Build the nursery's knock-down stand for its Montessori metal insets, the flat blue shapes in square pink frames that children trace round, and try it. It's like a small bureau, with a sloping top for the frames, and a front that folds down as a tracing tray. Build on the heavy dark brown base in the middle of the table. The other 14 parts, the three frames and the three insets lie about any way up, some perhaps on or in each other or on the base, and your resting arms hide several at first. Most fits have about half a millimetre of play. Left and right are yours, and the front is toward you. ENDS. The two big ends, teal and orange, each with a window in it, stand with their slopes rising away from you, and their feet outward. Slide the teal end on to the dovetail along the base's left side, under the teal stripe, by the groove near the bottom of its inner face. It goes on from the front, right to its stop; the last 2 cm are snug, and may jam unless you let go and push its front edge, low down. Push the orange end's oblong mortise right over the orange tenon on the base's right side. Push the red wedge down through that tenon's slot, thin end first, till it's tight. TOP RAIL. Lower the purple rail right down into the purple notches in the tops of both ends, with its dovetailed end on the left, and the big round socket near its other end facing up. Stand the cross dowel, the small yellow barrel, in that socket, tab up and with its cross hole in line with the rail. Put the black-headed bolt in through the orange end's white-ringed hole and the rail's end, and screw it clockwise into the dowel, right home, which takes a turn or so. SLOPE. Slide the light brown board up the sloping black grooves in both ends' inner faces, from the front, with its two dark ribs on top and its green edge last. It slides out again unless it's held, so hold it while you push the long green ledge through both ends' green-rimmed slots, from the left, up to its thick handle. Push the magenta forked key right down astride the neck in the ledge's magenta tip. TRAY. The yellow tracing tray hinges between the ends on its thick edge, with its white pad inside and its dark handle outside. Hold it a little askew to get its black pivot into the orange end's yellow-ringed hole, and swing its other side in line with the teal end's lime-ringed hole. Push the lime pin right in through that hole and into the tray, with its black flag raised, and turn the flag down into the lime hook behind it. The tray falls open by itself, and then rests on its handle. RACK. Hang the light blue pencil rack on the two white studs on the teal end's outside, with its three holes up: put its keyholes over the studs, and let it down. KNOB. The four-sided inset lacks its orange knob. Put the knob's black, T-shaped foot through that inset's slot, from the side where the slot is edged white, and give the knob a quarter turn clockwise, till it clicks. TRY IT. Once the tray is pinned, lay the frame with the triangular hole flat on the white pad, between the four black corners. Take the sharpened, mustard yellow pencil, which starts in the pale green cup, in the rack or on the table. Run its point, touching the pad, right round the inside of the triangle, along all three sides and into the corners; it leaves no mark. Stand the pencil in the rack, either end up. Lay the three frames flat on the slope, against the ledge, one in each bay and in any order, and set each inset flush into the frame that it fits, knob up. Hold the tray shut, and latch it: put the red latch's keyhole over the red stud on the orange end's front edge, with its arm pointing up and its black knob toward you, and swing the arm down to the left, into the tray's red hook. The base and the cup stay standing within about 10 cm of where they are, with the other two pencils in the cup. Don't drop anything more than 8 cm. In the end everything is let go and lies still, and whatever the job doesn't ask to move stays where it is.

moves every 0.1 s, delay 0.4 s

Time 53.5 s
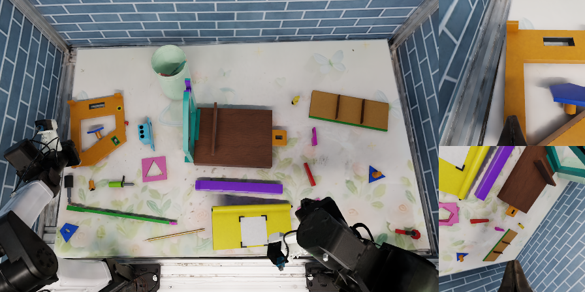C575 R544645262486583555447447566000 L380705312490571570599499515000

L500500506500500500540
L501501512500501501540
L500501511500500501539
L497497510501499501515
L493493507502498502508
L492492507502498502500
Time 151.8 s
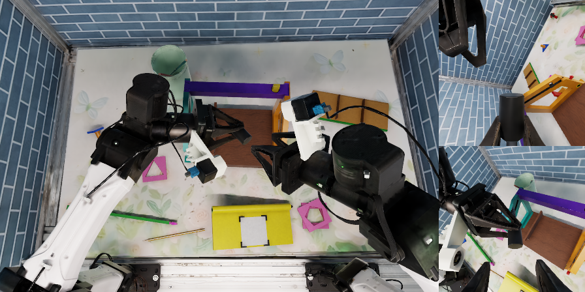C575 R518619286436555553576538552049 L510632298595529505474589463024

L501490496503503497490
L501495497501502498490
L501497499
L500499499
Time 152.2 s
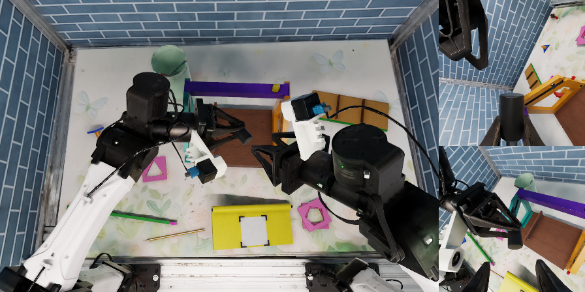C575 R518619286436555553576538552049 L510630298596528504475590466024

hold
hold
hold
hold
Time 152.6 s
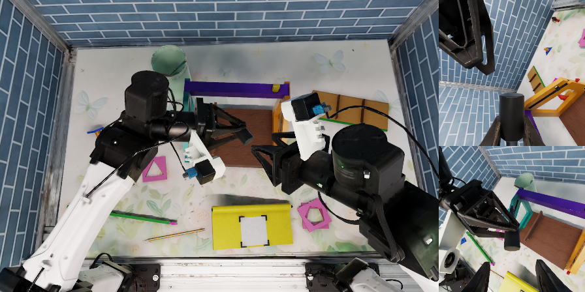C575 R518619286436555553576538552049 L511629297596526502476591467024

R496504502500500499500
R492508505
R489512507499500498500
R486517510499500497500
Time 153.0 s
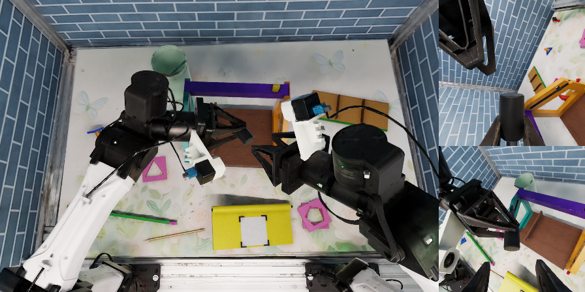C575 R518619286436555553576538553049 L511629297597526502476592468024

R484521513498500497500
R484522515
R487519515
R489516513
R492512511
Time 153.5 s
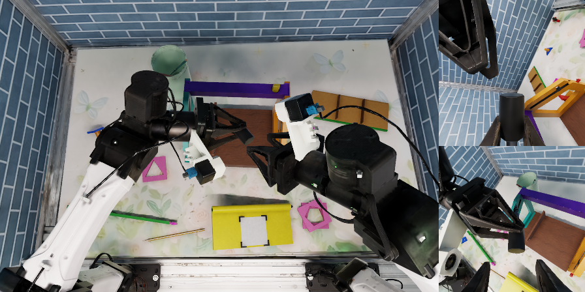C575 R514622287435557551575538554049 L511629297597526502476591467024

R493511509
R495509508
R496510507
R496509506
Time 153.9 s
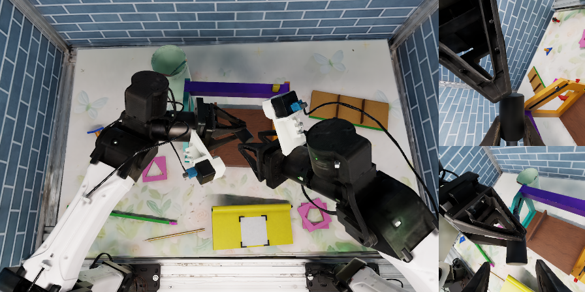C575 R512624289435557550575538554049 L511629297597526502476591467024

R497510506
R497510506
R497510506
R497509505
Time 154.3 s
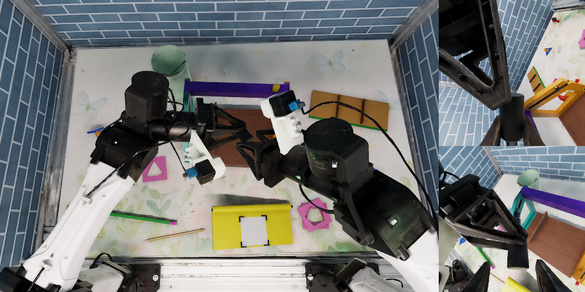C575 R512624289435556551575538554049 L511629297597526502476591467024

R498505503
R500501502
hold
hold
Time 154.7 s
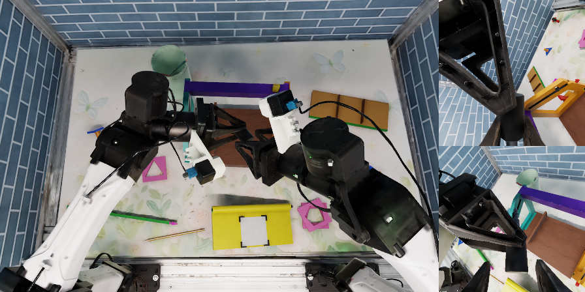C575 R511627290436558551576538553049 L511629297597526502476591467024

hold
R500499500500500500460
R500500500500500500460
R500499500500500500470
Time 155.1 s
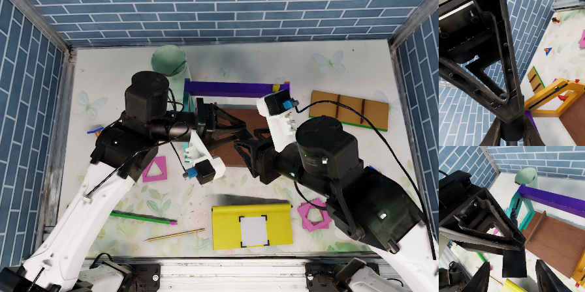C575 R511627291436558551576537553049 L511629297597526502476591467024

R500499499500500500477
R500499499500500500477
R500499499500500500477
hold
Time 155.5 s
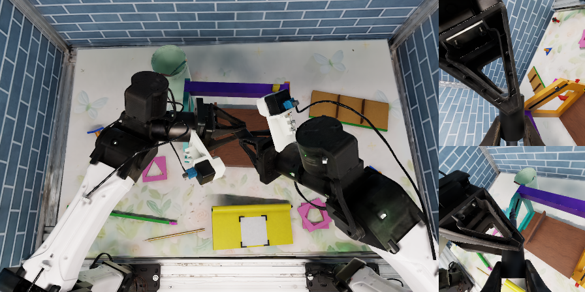C575 R511627291437558551577537553023 L511629297597526502476591467024

hold
hold
hold
L500500501500500500514
L500500501500500500509
L500500501500500500508
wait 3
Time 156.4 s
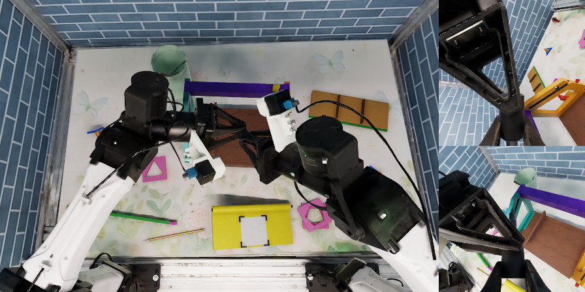C575 R511627291437558551576537553023 L511629297596526502476591467034

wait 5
L493496500
L487493500501500500500
L485490498
L484487496502500499500
L486489494
L489493493501503499500
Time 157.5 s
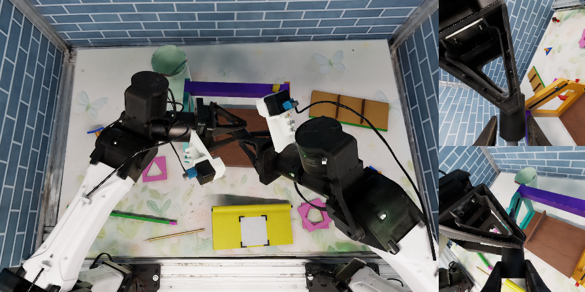C575 R511627290437558551576537553023 L510629297596527502476591466033

L487497494499503499500
L485500496498503500500
L485498497
L486495496
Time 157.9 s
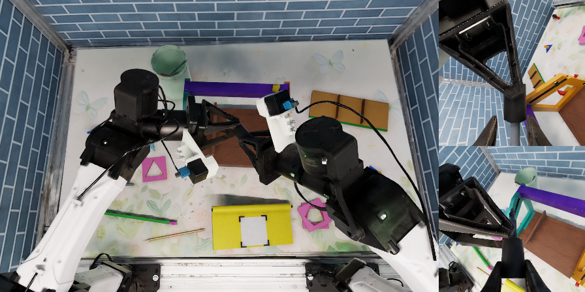C575 R511627290437558551576537553023 L506627297596527504476592468033

L490495496
L492495496
L495497496
L497497497
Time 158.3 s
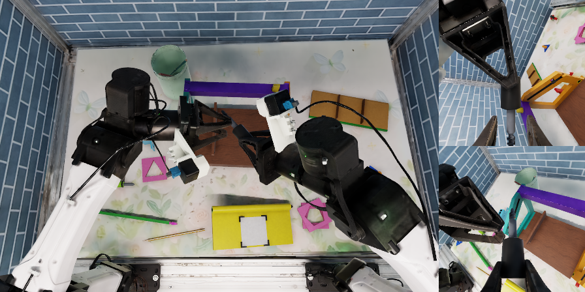C575 R511627291437558551576537553023 L502627297596527503475591467033

L497498497
L497497498
L498497498
L498498498
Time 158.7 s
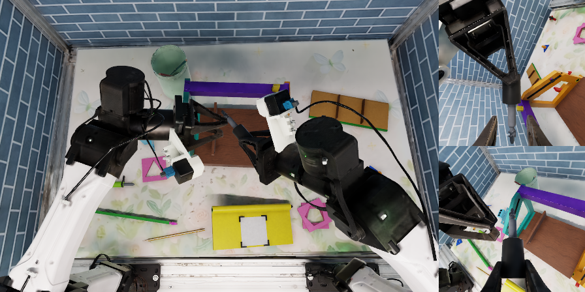C575 R511627291437558551576537553023 L501627297596527503475591467033

hold
hold
hold
hold
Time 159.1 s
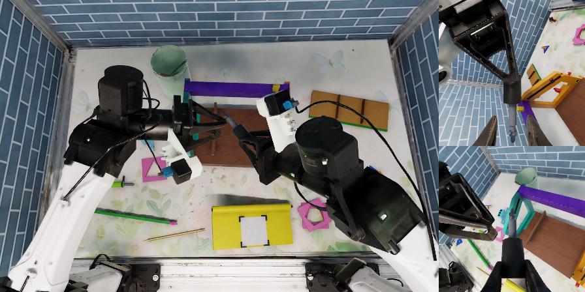C575 R511627291437558551576537553023 L501626296596526502475591468033

hold
R502498508507494500490 L491499500498498500500
R504495516514488501490 L481497498496496501500
R512494527524483500490 L470509499483487505500
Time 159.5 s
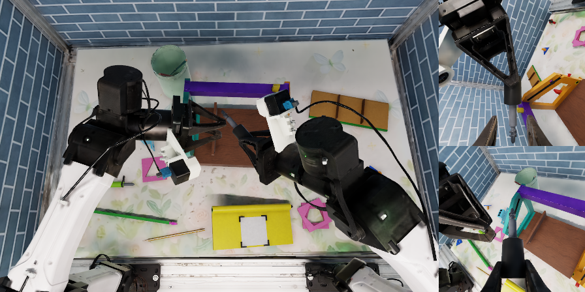C575 R511627291437558551576537553023 L500626296596526501476591467033

R517494532532478500490 L463520497472478508500
R523492532539475498490 L461524492466473508500
R527489530544473497490 L460527491463470508500
R530488526547473495490 L460527492464469507500
R533489523548473493490 L460528492464468505500
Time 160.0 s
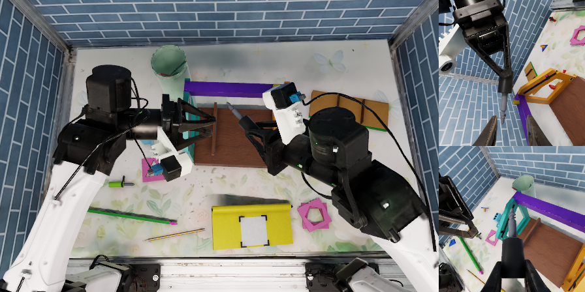C575 R517629298434552554573528562023 L493627297595529507477587455033

R536491519548474491490 L459532491463466504500
R539493517548474490490 L459535491463465504500
R538502518547476487490 L458537492463464503500
R537512518546478485490 L457538493464463502500
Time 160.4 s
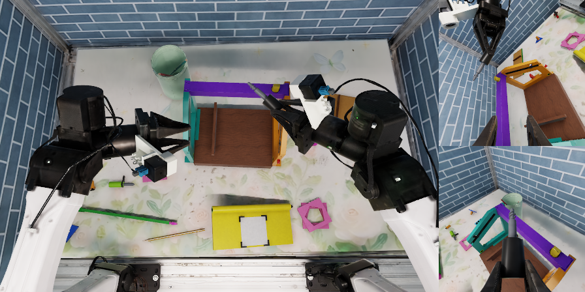C575 R534631311426534558560495580023 L479634293588540524493563422033

R533520517546481483490 L456539493464462501500
R531524517547483482490 L455539492465461500500
R527528516547485481490 L455538492466460499500
R525531516547487480490 L455538490467460499500
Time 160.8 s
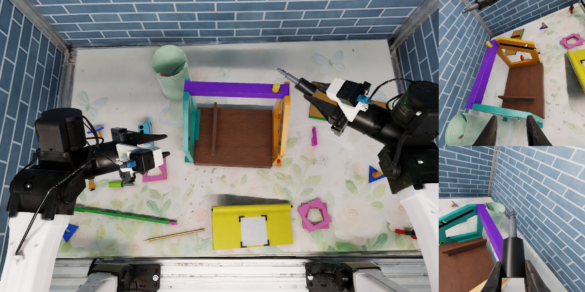C575 R548631319421520558547459578023 L468641291579550535517537409033

R521536513547489479490 L455537489468460499500
R519539512547491479490 L455536488470459498500
R516540507543493479490 L454536486471459498500
R514540504540494480490 L454535484471458498500
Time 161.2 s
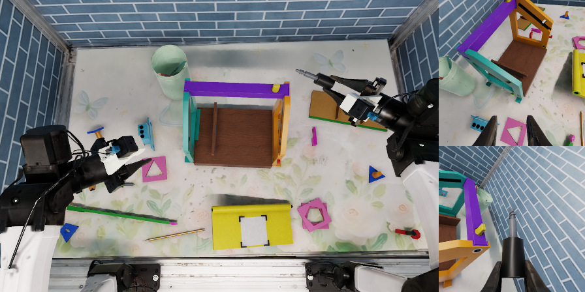C575 R561641327418511557530424558023 L454650289565562544551507415033

R511534500534495483490 L455533483472458497500
R508531498528496486490 L456533481473457497500
R500524497518496490490 L456533479473457497500
R493519496512497494490 L456533478474456498500
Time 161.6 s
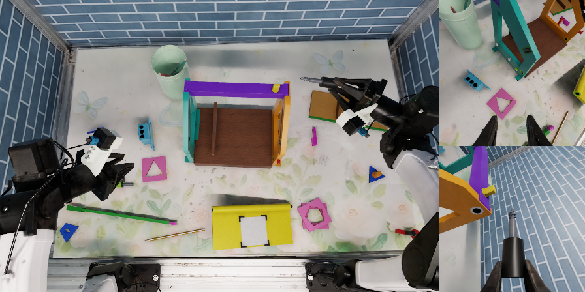C575 R568655333417504556509403520023 L439660285547575547583481447033

R489513496506497496490 L456532478475456498500
R488514496502498498490 L457533477475456498500
R487514497 L456534477475455498500
R488515496497498500490 L456534477476455498500
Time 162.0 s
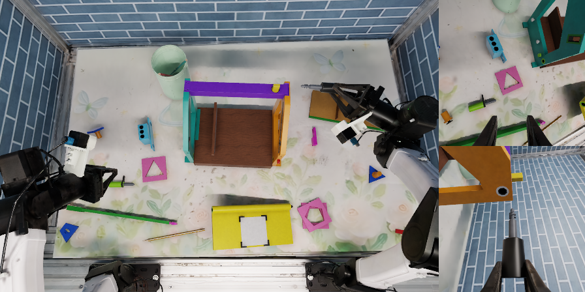C575 R570660334417502556499400502023 L428666281534583545594470485033

R493514498497499500490 L456534477476454499500
R497513498497500500490 L456533477477454500500
R498513498 L456533476478454501500
R498513498497500501490 L455533476478454502500
